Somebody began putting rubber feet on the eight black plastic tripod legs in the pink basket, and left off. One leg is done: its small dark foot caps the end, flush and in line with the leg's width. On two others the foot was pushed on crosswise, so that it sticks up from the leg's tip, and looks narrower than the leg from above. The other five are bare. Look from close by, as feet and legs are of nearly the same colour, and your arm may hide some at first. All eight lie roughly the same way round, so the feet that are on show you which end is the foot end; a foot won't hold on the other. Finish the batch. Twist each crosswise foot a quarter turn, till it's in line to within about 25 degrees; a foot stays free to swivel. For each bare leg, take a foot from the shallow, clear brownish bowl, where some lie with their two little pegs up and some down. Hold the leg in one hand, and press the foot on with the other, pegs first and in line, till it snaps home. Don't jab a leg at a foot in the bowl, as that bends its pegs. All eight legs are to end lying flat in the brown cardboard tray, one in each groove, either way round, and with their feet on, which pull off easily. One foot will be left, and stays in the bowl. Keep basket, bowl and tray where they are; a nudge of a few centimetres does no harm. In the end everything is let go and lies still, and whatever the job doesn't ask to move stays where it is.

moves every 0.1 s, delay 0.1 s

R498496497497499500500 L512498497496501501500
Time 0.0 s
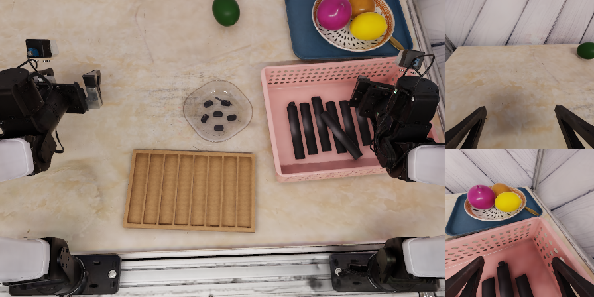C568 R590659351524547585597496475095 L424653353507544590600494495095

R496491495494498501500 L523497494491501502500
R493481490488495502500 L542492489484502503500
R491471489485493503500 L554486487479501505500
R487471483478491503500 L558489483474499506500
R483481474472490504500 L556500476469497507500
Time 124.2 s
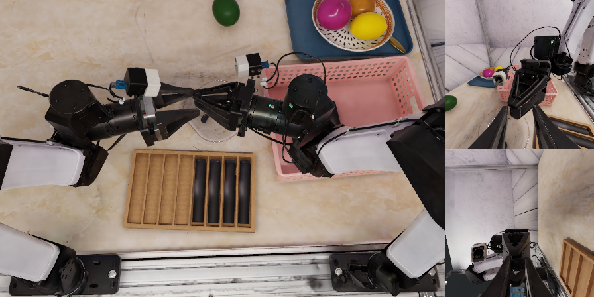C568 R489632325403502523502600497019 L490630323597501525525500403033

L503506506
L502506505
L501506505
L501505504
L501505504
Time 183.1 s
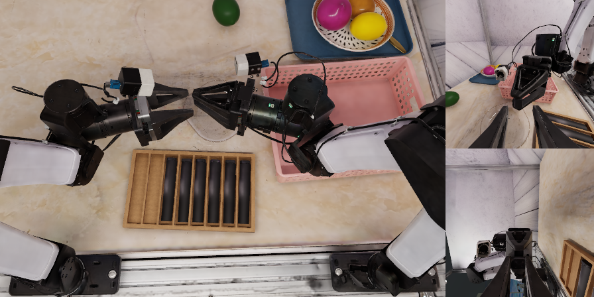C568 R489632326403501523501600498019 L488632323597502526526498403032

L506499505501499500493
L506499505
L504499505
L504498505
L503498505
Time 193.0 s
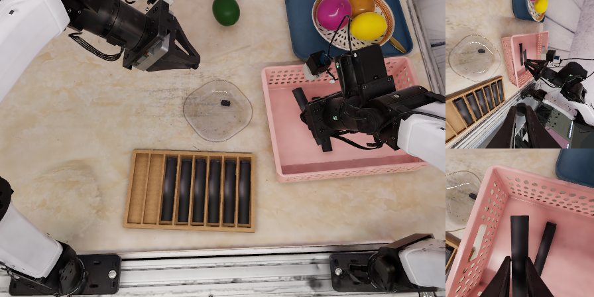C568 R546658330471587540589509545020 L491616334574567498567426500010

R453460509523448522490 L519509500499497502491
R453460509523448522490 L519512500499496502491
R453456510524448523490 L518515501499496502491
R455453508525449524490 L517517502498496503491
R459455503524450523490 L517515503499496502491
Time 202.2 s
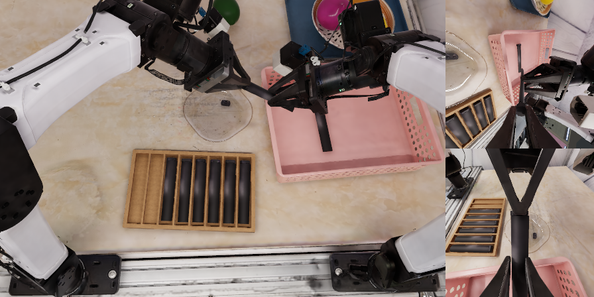C568 R525644333417555501502502600020 L513632334575566497566425503010

R467436493513485528490 L504516484496503506491
R467437493513485528490 L504516484496503506491
R467437493513485528490 L504516485496503506491
R467437493513485528490 L504516485496503506491
R474451496510488522490 L501509489497502505491
R480465498507492516490 L499502493499501504491
R487477499504495511490 L496497496500500503491
R493489500501498506490 L494491499502499502491
R493489500501498506490 L494492499502499502491
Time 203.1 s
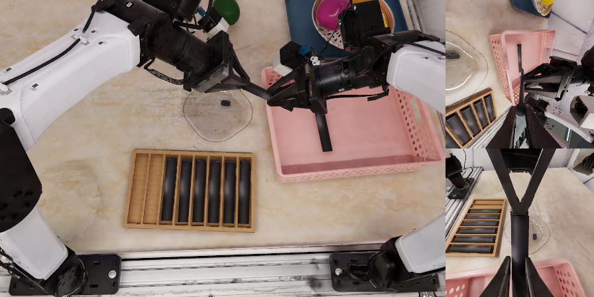C568 R525644333416555501502502600020 L512632334574567497567426503011

R493488500501498506490 L495492499
R493488500501498506490 L495492499502499502524
R493488500501498506490 L495492499502499502524
R493488501501498506490 L495492499502499502519
R494490501502498505490 L496490498
R495491502502498504490 L498488499
R496493502502499503490 L499488499
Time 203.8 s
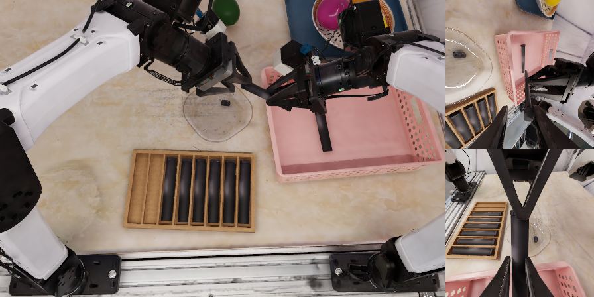C568 R524643332415552499501502600020 L511633334572569498569428505033

R497495502 L492484500
R498498502 L485480501
L476475503501499499500
L470472505500498499500
R498500497498506497490 L460469508500490498500
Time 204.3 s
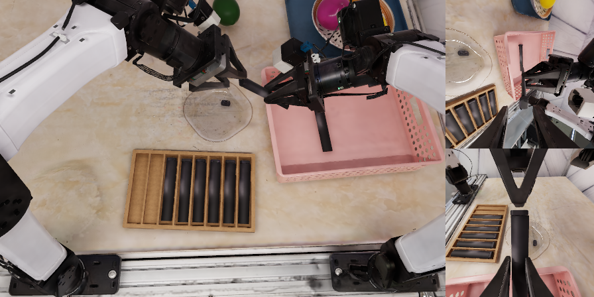C568 R523641333413550499500501600020 L507626333572569500569428503033

R496500494495513495490 L454468508499485498500
R493502487491525490490 L450467509498480498500
R492504485487535486490 L448471510497477499500
R492506489485544484490 L456483510495479501500
R493508496484550483490 L465492509494482501500
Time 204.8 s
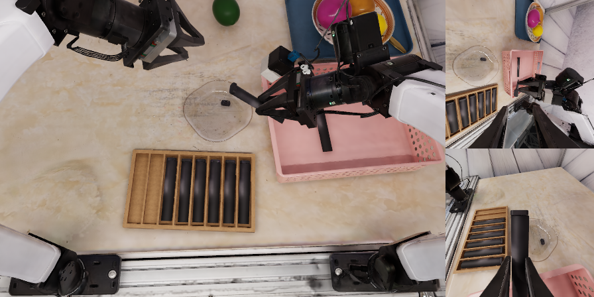C568 R518639324418556509517508598020 L489609337572567519565425513033

R495513500483554482490 L480501506494489501500
R497516501482556482490 L489504505495493501500
R488521496484556482490 L495504504496496500500
R478522491486556482490 L496503505497497500500
R467523491488555482490 L497502505498497499500
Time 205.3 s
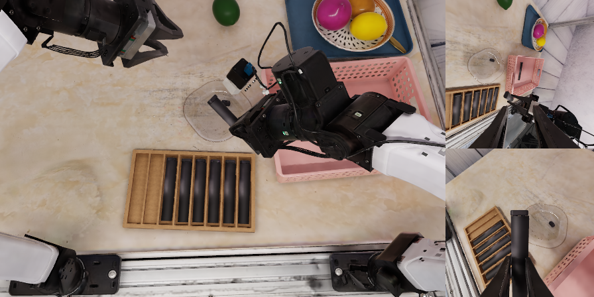C568 R506641314442576530562518576020 L482608337569569524565427523033

R465528492489555481490 L497502506
R468530494490555481490 L498502506
R470529492491553480490 L500502504
R472529488492550480490 L501502503
R474531484493547480490 L502502503
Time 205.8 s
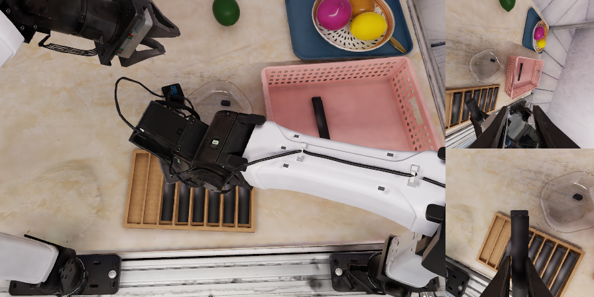C568 R480649303475590534594514532020 L481608338569568525563427526033

R480539481497535482490 L501503502
R486545479500523484490 L501503502
R500544486503514486490 L501503501
R504540495505509489490 L500503500
R509535506506507492490
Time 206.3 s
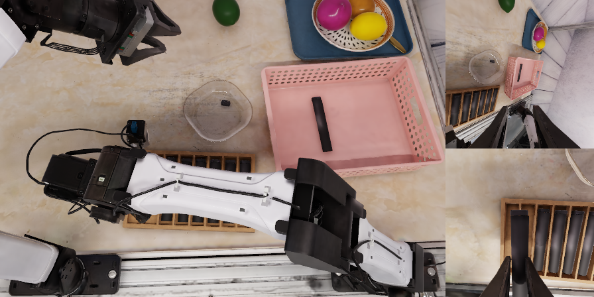C568 R463662291495595529600505502020 L481608339569568525563427526033

R510533511507505493490
R510526513508503494490
R511522513508502493490
R511516513507501493490
R511514512507501493490
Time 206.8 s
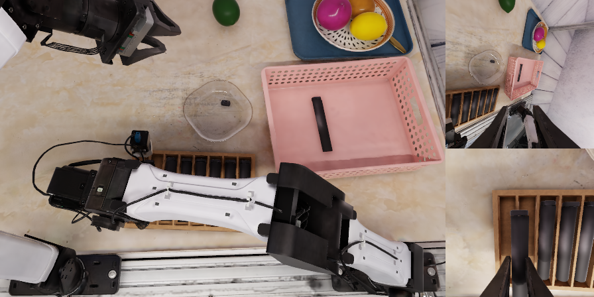C568 R463668290496596529600505498020 L481608339569568525563427526033

R512513512507501493490
R513514512507501492490
R512512511506501493490
R510508509505501494490
R507502506504500497490
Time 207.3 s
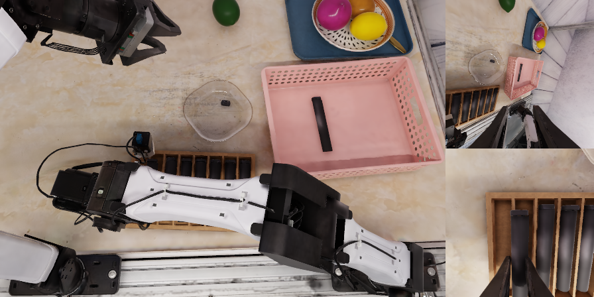C568 R464671292500595532600501497020 L481608339569568525563427526033

R504498504
R502497502
R499495501
R499496500
R499496499
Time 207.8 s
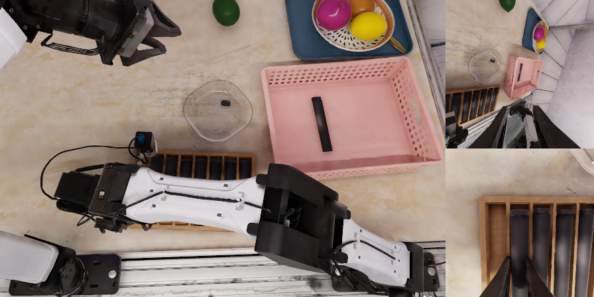C568 R466673293503593536600498497020 L481608339569568525563427526033

R499496499
R499496499
R499496499
R499496499
R499496500
R499497500
R499497499
R499497499
R499497499
R499497500
R499499500
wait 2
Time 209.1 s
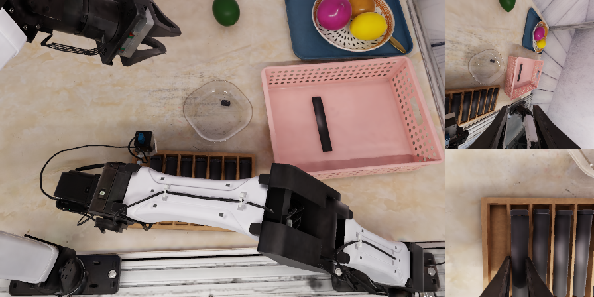C568 R466672293502593536600499497020 L481608339569568525563427526033

hold
R499500499499500500514
R499500499499500500511
R499500499500500500510
hold
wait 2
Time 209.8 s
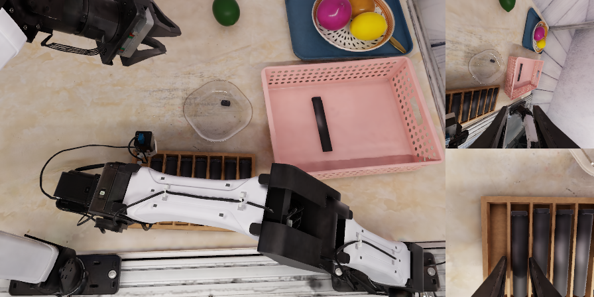C568 R466672293502594535600499497031 L481608339569568525563427526033

R501486502
R503472502
R524465510499500500500
R545464516498499500500
R565467523497499499500
R566473529
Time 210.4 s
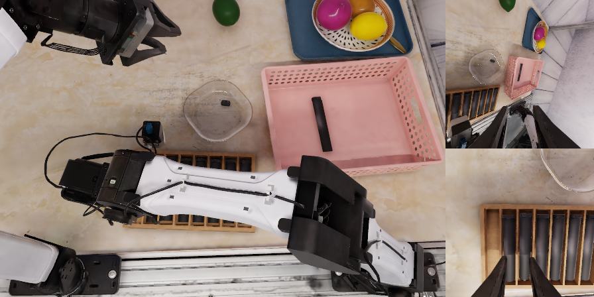C568 R474662295502594534600498498031 L481608339569568525563427526033

R561480527498497501500
R558485524497495500500
R557486523497494500500
R558485524497494501500
R560487524497493501506
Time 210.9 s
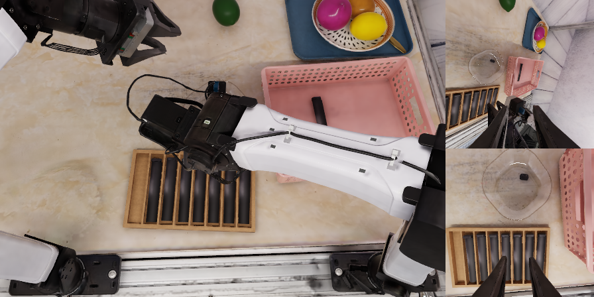C568 R502651308503595531600498497031 L481608339569568525563427526033

R561490524497493500506
R561496523496492500500
R560501522495491500500
R561504522494490500500
R560504523495490500500
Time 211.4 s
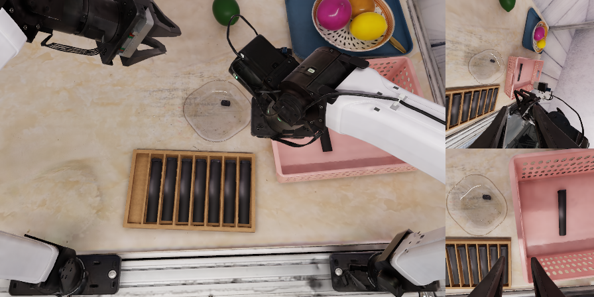C568 R529646319502596527600498498036 L481608339569568525563427526033

R559504523495489500500
R559504522495488501500
R552519519495488501500
R545533516495489501500
R523554509497489501500
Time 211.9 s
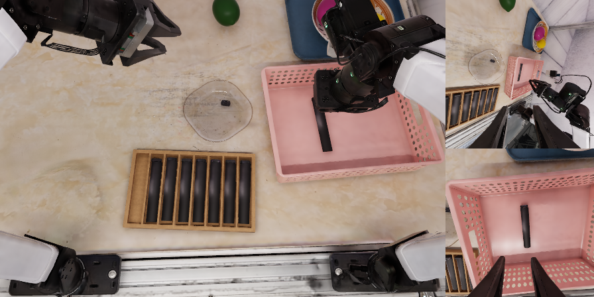C568 R556647330502598522600497501036 L481608339569568525563427526033

R506568507498491502500
R496566506499493502500
R493554510502496503500
R493536514505497503500
R494527513505498503500
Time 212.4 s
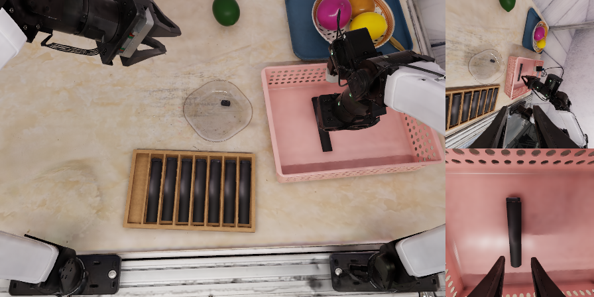C568 R562667329502599516600496509036 L481608339569568525563427526033

R495519509503499502500
R496515505
R496512502
R497512500
R498512498
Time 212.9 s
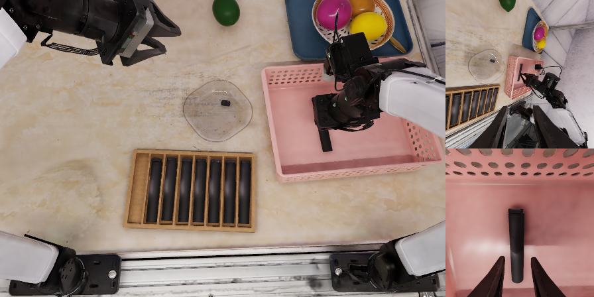C568 R561670332501598521600497509036 L481608339569568525563427526033

R499510498
R499506498
R498502500
hold
hold
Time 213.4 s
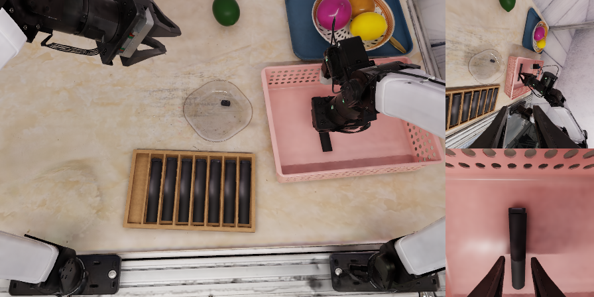C568 R560673332500598520600498510036 L481608339569568525563427526033

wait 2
R499501498
R498502497
R498504498499499500500
R498505499
R498506500
R498506500
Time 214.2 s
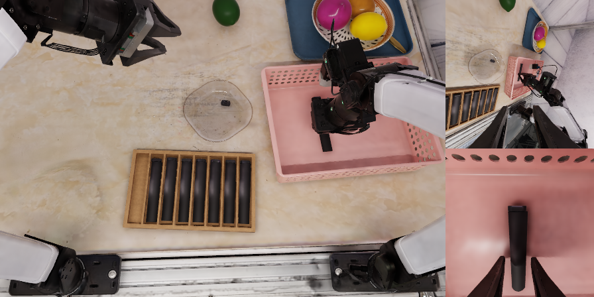C568 R560674331500598519600498510036 L481608339569568525563427526033

R498506501
R498506501
R498504501
R498502501
R499502500
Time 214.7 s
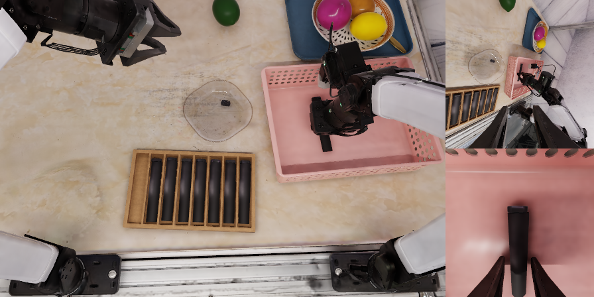C568 R560676332499598519600499510036 L481608339569568525563427526033

R499503499
R499502499
R499502498
R499502498
R499502498
R499503498500500500488
R500503498500500500488
R501503498499500499469
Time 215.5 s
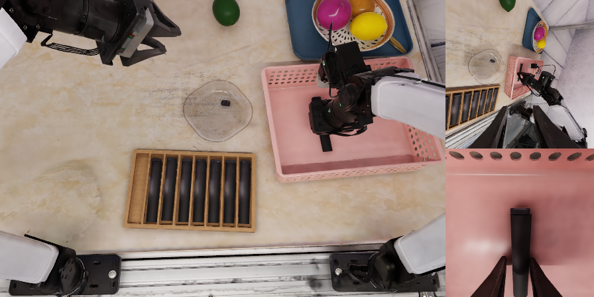C568 R559676332498598520599500510028 L481608339569568525563427526033

R502503496498500499475
R502503496498500499481
R502503496498500499481
R502503496498500499481
R501490496
R501478496
R501454498
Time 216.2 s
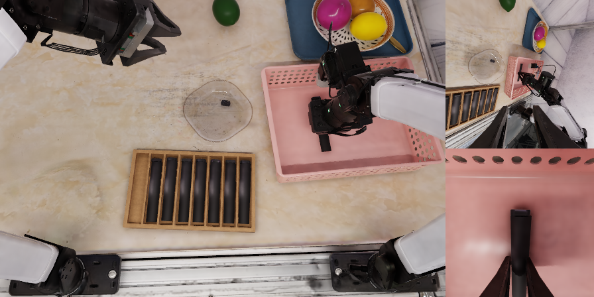C568 R559676332498598520599499510020 L481608339569568525563427526033

R501431499
R497413503
R494407501504500501490
R475432487501502501490
R457456476499504501490
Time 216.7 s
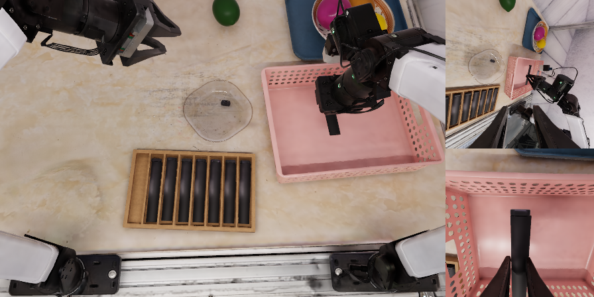C568 R557656334498598521599500512020 L481608339569568525563427526033

R443478469497505501490
R439484473499508501490
R440486481502511502490
R439488485503512502490
R438490486504512502490
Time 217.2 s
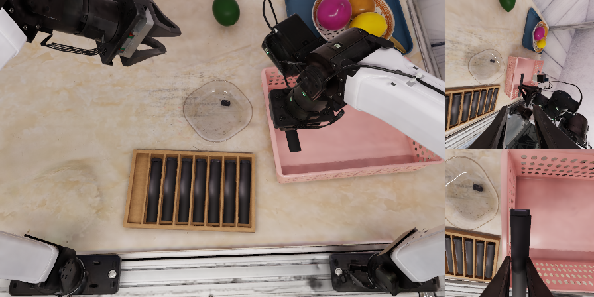C568 R531649320497599516599501515020 L481608339569568525563427526033

R437490488505512503490
R437491489505512503490
R437493489504513503490
R436494489504512503490
R437495488504512503490
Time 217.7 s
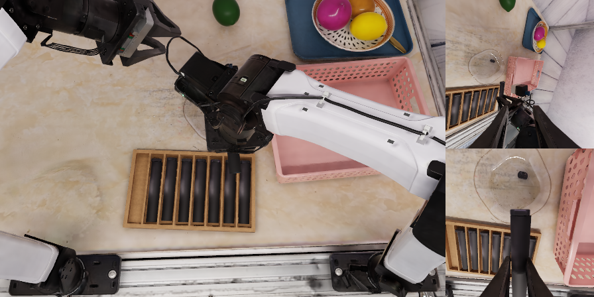C568 R506652312496599516599502510020 L481608339569568525563427526033

R437495487504511503490
R437494487504511503490
R438497487504510503490
R441499486503510502490
R448509483503509501490
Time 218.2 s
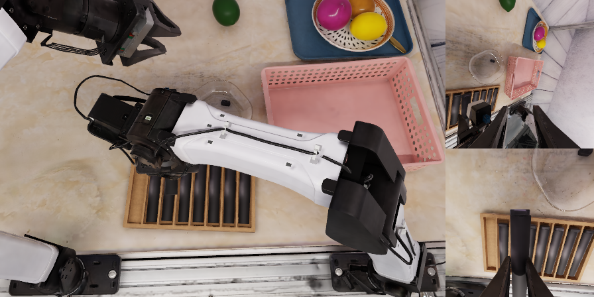C568 R474656301494598517600506504020 L481608339569568525563427526033

R453518481503508500490
R471522485503506499490
R481521492503505499490
R494516502503505500490
R494512509504505503490
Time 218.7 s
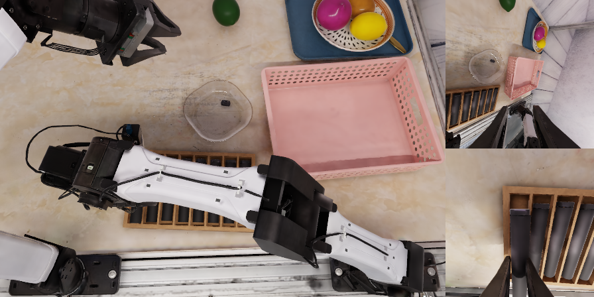C568 R459669290497599516600503501020 L481608339569568525563427526033

R495503511505504504490
R496497511505503503490
R498495511504503502490
R498495512504503502490
R498495511504503502490
R498495511504503502490
R498495511504503502490
R498495511504503502490
R497495512504503502490
R496495513504504502490
R496495513504504502490
R496495513504503502490
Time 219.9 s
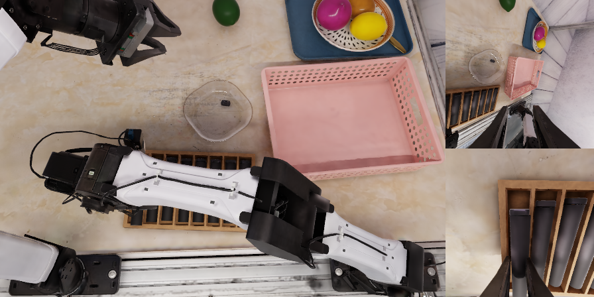C568 R459673290496599516600504499020 L481608339569568525563427526033

R498496512504503502490
R498495512504503502490
R498496511504503502490
R500495509503502501490
R500495506
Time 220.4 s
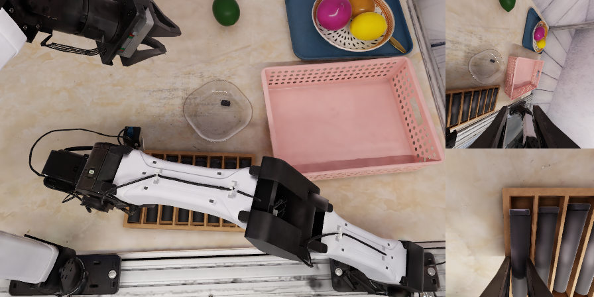C568 R457673292495598519600506498020 L481608339569568525563427526033

R499495503
R499495500
R499496499
R500497498
R500498499
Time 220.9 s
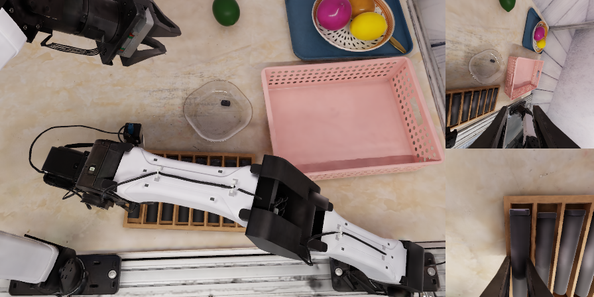C568 R457672294495598520600506497020 L481608339569568525563427526033

R500498499
R500498498
R500498498
R500498499
R500498499
R500498499
R500498499
R500498499
R500498499
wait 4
R500499500499500501514
R500499500499500501511
R500499499499500500510
hold
hold
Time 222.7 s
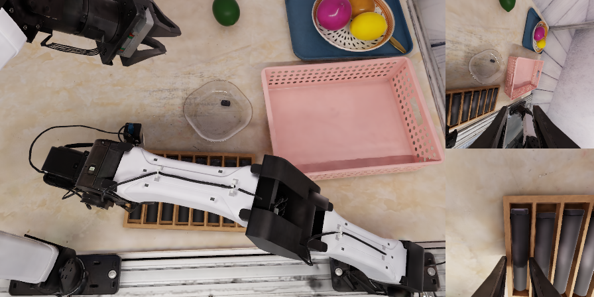C568 R457672294495598520600506497031 L481608339569568525563427526033

hold
R500487499
R500474500
R515462497
R532459493
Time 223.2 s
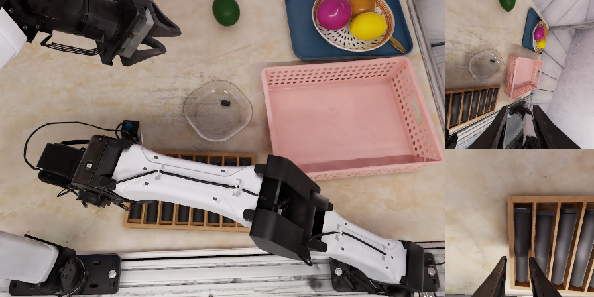C568 R457667294493598520600508497031 L481608339569568525563427526033

R551460489
R553457490
R551459491
R549464492
R540474494
